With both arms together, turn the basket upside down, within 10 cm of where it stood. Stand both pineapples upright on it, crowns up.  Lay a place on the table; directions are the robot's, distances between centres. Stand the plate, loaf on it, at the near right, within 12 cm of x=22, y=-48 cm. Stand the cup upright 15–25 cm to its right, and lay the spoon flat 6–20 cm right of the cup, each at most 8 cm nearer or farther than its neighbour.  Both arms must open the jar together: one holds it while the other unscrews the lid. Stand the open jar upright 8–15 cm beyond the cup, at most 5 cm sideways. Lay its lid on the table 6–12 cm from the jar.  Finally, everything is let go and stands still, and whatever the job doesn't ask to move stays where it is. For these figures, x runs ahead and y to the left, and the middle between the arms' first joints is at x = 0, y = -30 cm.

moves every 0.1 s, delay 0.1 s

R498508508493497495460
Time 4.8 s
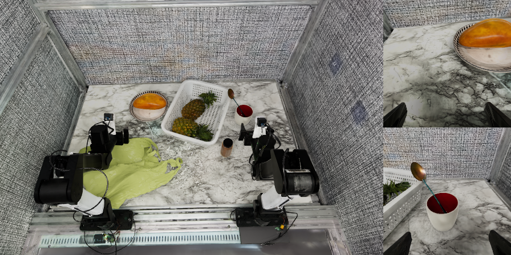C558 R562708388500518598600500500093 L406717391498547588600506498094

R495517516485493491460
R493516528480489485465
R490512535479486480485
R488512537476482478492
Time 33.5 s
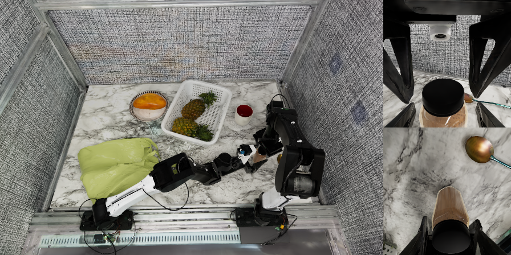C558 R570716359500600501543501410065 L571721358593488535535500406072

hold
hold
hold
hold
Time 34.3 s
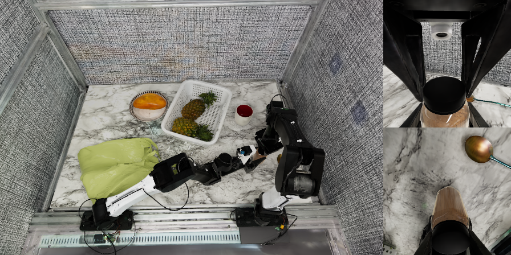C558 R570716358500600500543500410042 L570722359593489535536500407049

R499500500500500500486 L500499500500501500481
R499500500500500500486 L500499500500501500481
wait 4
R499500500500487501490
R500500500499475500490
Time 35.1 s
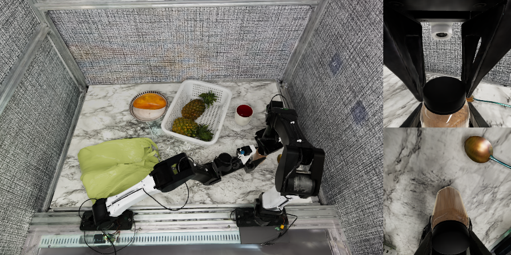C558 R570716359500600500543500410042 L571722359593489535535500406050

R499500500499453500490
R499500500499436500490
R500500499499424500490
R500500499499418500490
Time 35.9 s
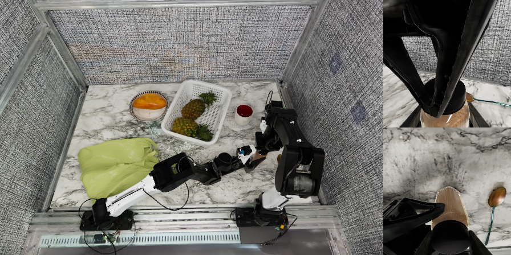C558 R570716358501600500600499504042 L570722359593489535535500406050

R500497499499418500490
R500496498499422500490
R500493497499435500490
R500492496499445500490
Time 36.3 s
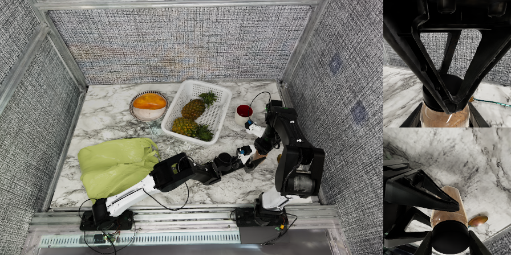C558 R570715359501600500571499570042 L570722359593489535535500406050

R500488498499460500490
R500483500500472500490
R500483499500482500490
R500487499500489501490
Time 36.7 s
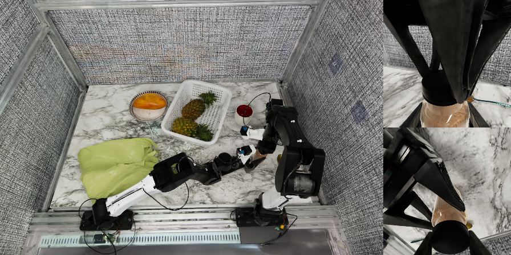C558 R570714359501600500540500591042 L570722359593489535535500406050

R501492498500493501490
R501492499501496500490
R501492500501497500490
R501493500
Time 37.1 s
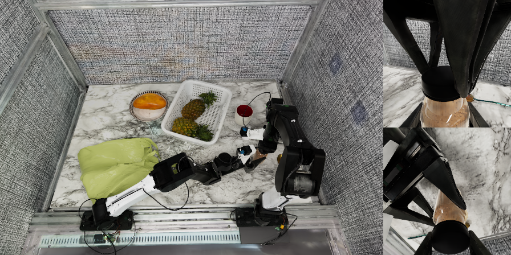C558 R570713358501600499535501594042 L570722359593489535535500406050

R501493500
R501495500
R500496500
R500497500
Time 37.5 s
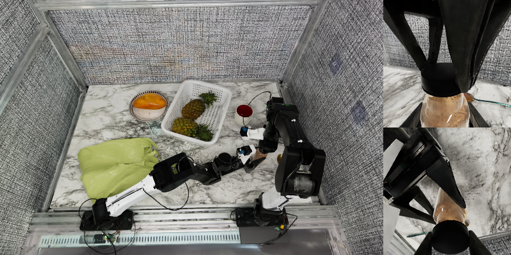C558 R570712358501600499533501594042 L570722359593489535535500406050

R500498500
hold
hold
hold
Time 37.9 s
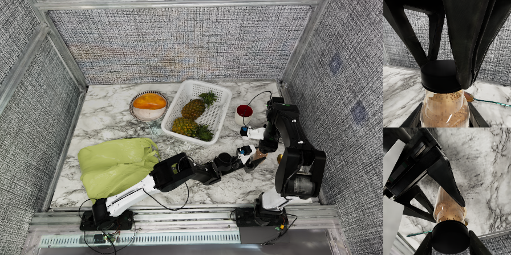C558 R570711358501600500533500595042 L570722359593489535535500406050

hold
R501500506501504500490
R502500511501508500490
R503501517501514500490
R504503522500519500490
R505507525499524500490
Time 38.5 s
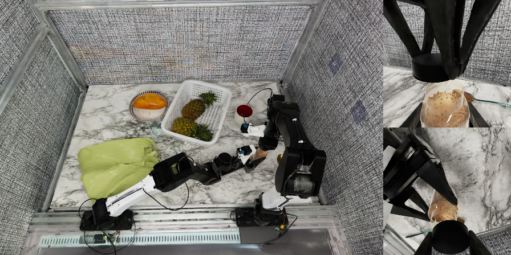C558 R570709361502600502538497592042 L570722359593489535535500406050

R506507528499527500490
R508508530500532500490
R510510531501535500490
R512514528500539500490
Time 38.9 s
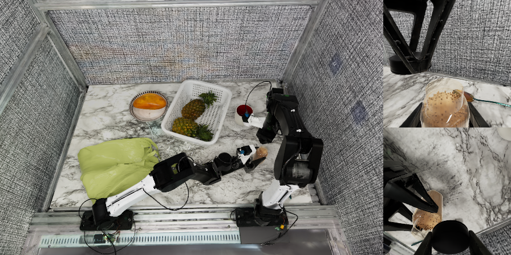C558 R571710370502600502559498581042 L570722359593489535535500406050

R514518526500542500490
R515521521500543501490
R516523517501542501490
R516524513501540501490
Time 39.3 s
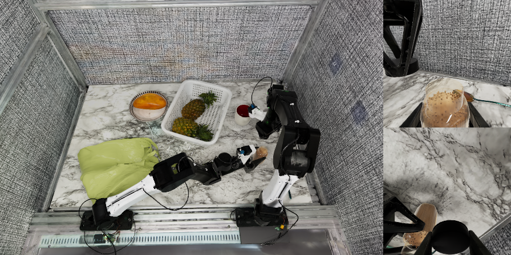C558 R574713376502600501584498554042 L570722359593489535535500406050

R514525511501538501490
R512528509500535501490
R511532507500533501490
R510537505499529502490
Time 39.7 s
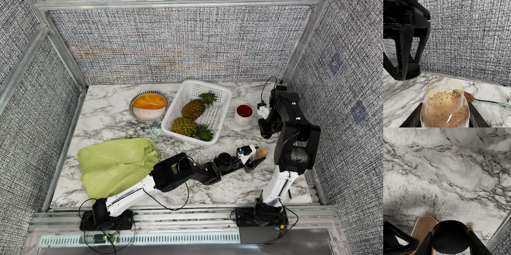C558 R578718379502600502597498523042 L570722359593489535535500406050

R510540504499527502490
R508543504499521502490
R505544503500516501490
R502541502500510501490
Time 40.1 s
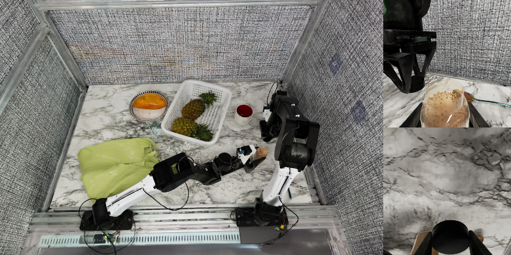C558 R581727380502600501600498501042 L570722359593489535535500406050

R501538501500507501490
R501531501499505501490
R501527499498504501490
R501521498498503501490
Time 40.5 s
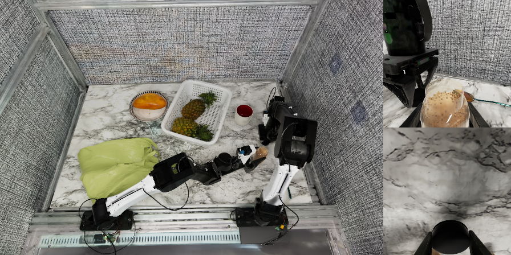C558 R581734380502600501600498496042 L570722359593489535535500406050

R500518497498503501490
R500515496498503501490
R500515496498503502490
R500515496498502502490
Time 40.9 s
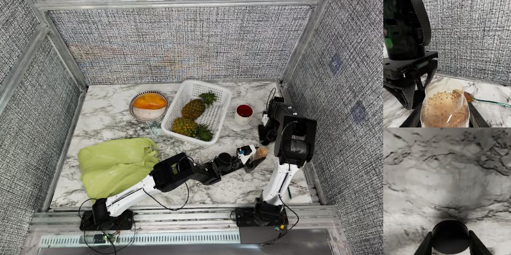C558 R581735380502600501600498495042 L570722359593489535535500406050

R500515496498502502490
R500513496498502501490
R500507498
hold
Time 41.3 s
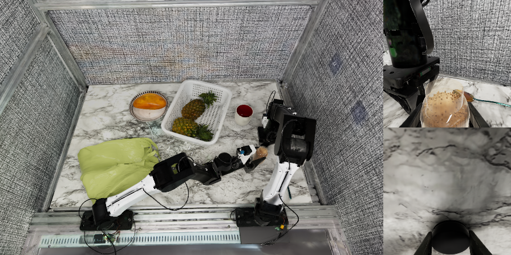C558 R581739379500600499600500494042 L570722359593489535535500406050

hold
hold
hold
hold
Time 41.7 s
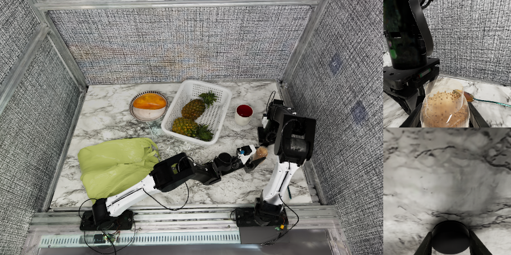C558 R581739379500600499600500493042 L570722359593489535535500406050

R500500499500500500518 L500500500500500500523
R500500499500500500518 L500500500500500500523
R500500499500500500515 L500499500500500499518
L500495500
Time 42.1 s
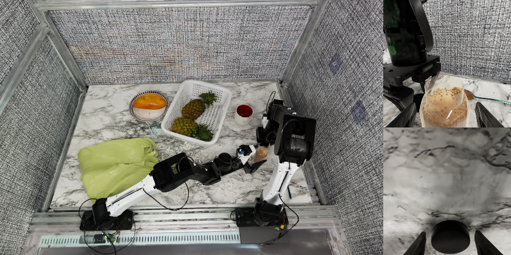C558 R581739379500600499600500493059 L570723359593490535535500406071

L500494500
L500494500
L500494500
L500494500
L500495500
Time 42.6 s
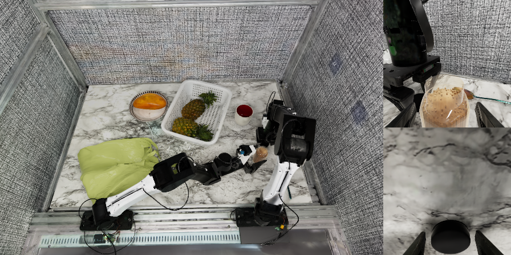C558 R581739379500600499600500493059 L570723359593490535535500406071

L500496500
L501498500
hold
hold
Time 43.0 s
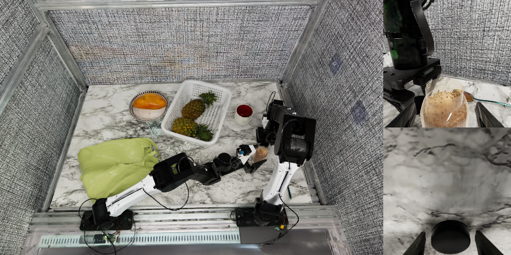C558 R581739379500600499600500493059 L570722359593488535535500406071

hold
hold
L500502500
L500503500
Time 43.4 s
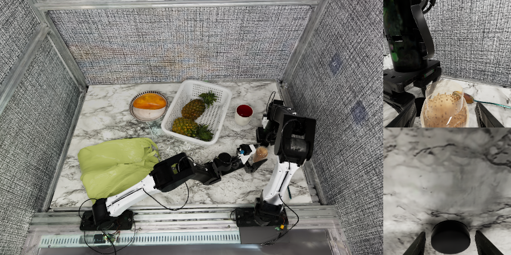C558 R581739379500600499600500493059 L570721359593487534535500406071

L500503500
R499487496498500500500 L488499495501500499500
R498476492496500501500 L477495491501500498500
R498458491496500501500 L461495485
R499441494497500500500 L453483482501500497500
R500429506500502499500 L446466479502500496500
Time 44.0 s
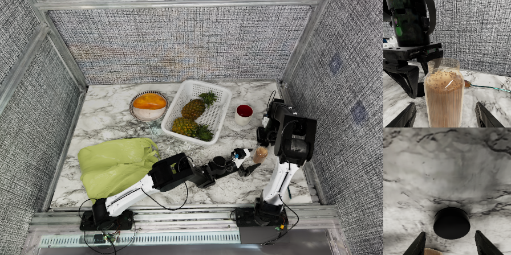C558 R580734377499600495600500493059 L563726355593492535535500406071

R501425513499504498500 L441458478502500498500
R500447536499511497500 L443449479501500499500
R498472553498516496500 L448444482501500499500
R486499555495517496500 L456449486501500499500
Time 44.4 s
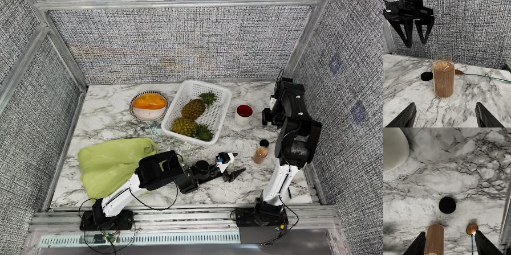C558 R582711389501600505599499486059 L544719347594496535535500406071

R473513547492516497500 L460461488501500501500
R465508532494513497500 L468475491
R466498526497511496500 L474485493500500503500
R474496518498509496500 L484494496499500503500
